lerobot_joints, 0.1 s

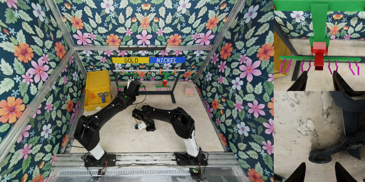R joints 55 121 87 -73 13 -38, 216 -61 31, 1 -36 -93, 100 9 -2, 52. L joints -37 94 79 -18 -33 -19, 436 100 258, 89 2 -46, 2 -100 -1, 42. Camera -117 68 886, 63 -1 -77, -1 -100 0
{"right_j1.pos": 55.3, "right_j2.pos": 120.5, "right_j3.pos": 87.2, "right_j4.pos": -73.4, "right_j5.pos": 13.0, "right_j6.pos": -37.9, "right_grip.pos": 58, "left_j1.pos": -36.5, "left_j2.pos": 94.0, "left_j3.pos": 79.4, "left_j4.pos": -18.4, "left_j5.pos": -32.6, "left_j6.pos": -19.3, "left_grip.pos": 47}

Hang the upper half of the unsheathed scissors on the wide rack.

{"right_j1.pos": 55.3, "right_j2.pos": 121.6, "right_j3.pos": 85.3, "right_j4.pos": -69.7, "right_j5.pos": 12.4, "right_j6.pos": -36.6, "right_grip.pos": 59, "left_j1.pos": -34.7, "left_j2.pos": 95.8, "left_j3.pos": 80.0, "left_j4.pos": -15.1, "left_j5.pos": -30.1, "left_j6.pos": -17.9, "left_grip.pos": 48}
